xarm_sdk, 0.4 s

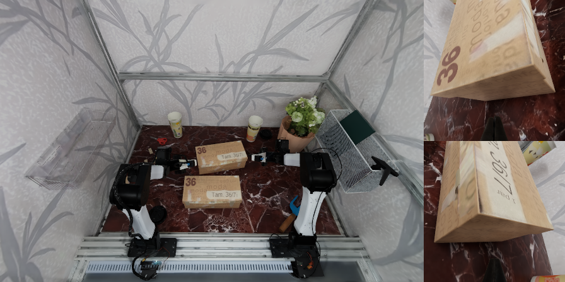R 456 -176 62, 38 84 -39, 73 -1 68, 0. L 403 172 68, 52 -69 -50, -78 -13 -61, 0. Camera -139 61 879, 65 -1 -76, 0 -100 1
right.set_servo_cartesian([455.7, -176.0, 62.3, 120.2, -38.3, 136.1])
right.set_gripper_position(0)
left.set_servo_cartesian([402.5, 171.8, 68.0, -129.3, -37.6, -116.9])
left.set_gripper_position(0)

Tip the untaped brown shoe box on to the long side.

right.set_servo_cartesian([467.9, -168.2, 55.9, 120.6, -39.6, 135.7])
left.set_servo_cartesian([409.8, 167.9, 56.7, -127.1, -35.6, -116.7])
